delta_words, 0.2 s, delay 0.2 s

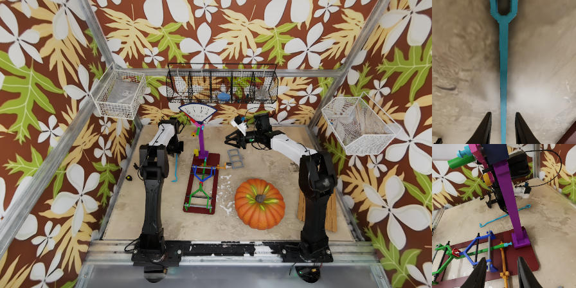R 58 676 566, -93 34 11, 20 27 94, 34. L -230 854 601, -3 100 -1, 100 4 9, 26. Camera 881, 0 78 63, 100 0 0

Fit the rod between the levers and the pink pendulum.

R right 0 open 1 L down 12 away 1 tipaway 1 open 1
